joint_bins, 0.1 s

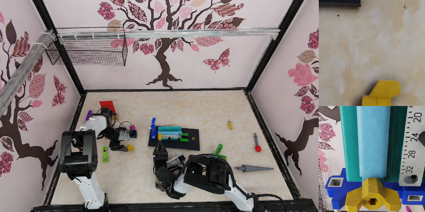R joints 72 132 53 81 71 87, 282 53 86, 100 2 2, 2 -2 -100, 60. L joints 1 107 69 -54 30 97, 321 228 45, -1 -49 -87, -100 8 -3, 61. Camera -126 64 894, 64 -1 -77, -3 -100 0

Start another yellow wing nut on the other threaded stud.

128 128 128 128 128 128 170 127 129 127 129 128 128 177
